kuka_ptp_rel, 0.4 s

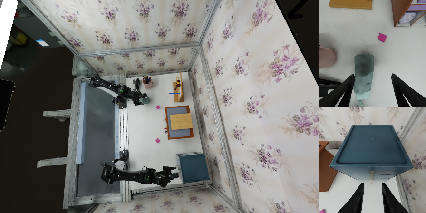R joints -17 88 61 -8 -15 -10, 442 -390 214, 85 2 -53, 2 -100 0, 35. L joints -25 51 35 -42 -11 -19, 223 238 122, 55 -4 -83, -4 -100 2, 77. Camera 352 -168 1279, 3 27 -96, 99 -11 0

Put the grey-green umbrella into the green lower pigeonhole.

R: GRIP(35.6)
L: PTP_REL {A1 7.87, A2 -3.33, A3 2.95, A4 -10.95, A5 4.67, A6 7.05}
L: GRIP(87.9)
